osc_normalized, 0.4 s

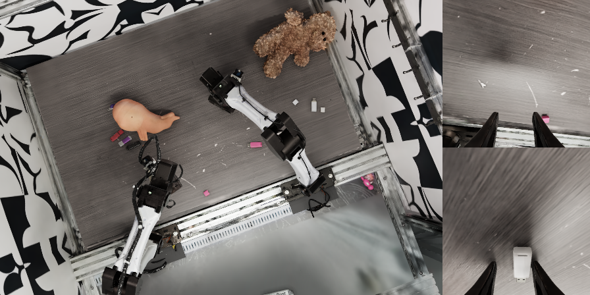R 395 -114 14, 1 4 -100, -75 -66 -3, 41. L 183 169 101, 11 -5 -99, 22 -97 7, 41. Camera 172 -28 1389, 5 -1 -100, -34 -94 0

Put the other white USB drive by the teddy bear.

[0.001, 0.001, -0.002, 0.001, -0.002, 0.000, 0.09, -0.180, -0.106, -0.017, 0.059, 0.032, -0.670, 0.08]
